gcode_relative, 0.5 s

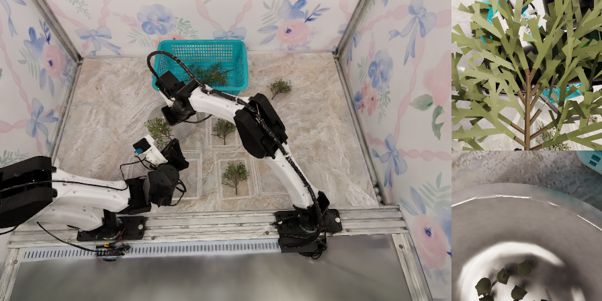R 385 130 45, 30 36 -88, 56 -82 -15, 13. L 222 103 144, 98 -11 -16, 2 -78 63, 7. Camera -169 -39 838, 46 -2 -89, -4 -100 0

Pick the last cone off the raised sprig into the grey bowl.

T1 G91 G1 X0.9 Y-0.4 Z0.0 A0.0 B0.0 C0.0 S0.0
T2 G91 G1 X0.0 Y0.0 Z0.0 A0.0 B0.0 C0.0 S0.0
